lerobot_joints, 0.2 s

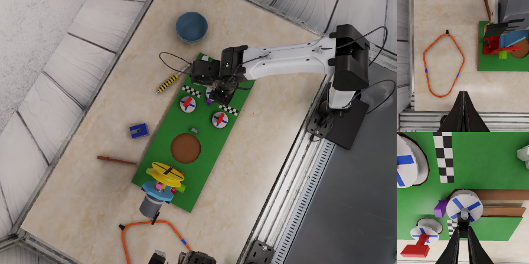R joints 21 115 87 -63 0 20, 349 -171 58, -1 1 -100, 1 -100 -1, 15. L joints -2 63 62 -66 0 -3, 242 301 195, 41 0 -91, 2 -100 1, 0. Camera 318 72 845, 6 -12 -99, -89 -46 0
{"right_j1.pos": 21.0, "right_j2.pos": 115.2, "right_j3.pos": 86.9, "right_j4.pos": -62.5, "right_j5.pos": -0.5, "right_j6.pos": 19.9, "right_grip.pos": 16, "left_j1.pos": -1.9, "left_j2.pos": 62.6, "left_j3.pos": 62.2, "left_j4.pos": -65.7, "left_j5.pos": -0.4, "left_j6.pos": -2.8, "left_grip.pos": 0}

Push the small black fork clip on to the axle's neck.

{"right_j1.pos": 20.5, "right_j2.pos": 117.3, "right_j3.pos": 89.8, "right_j4.pos": -63.7, "right_j5.pos": -0.5, "right_j6.pos": 19.3, "right_grip.pos": 0, "left_j1.pos": -1.9, "left_j2.pos": 62.6, "left_j3.pos": 62.2, "left_j4.pos": -65.7, "left_j5.pos": -0.4, "left_j6.pos": -2.8, "left_grip.pos": 0}
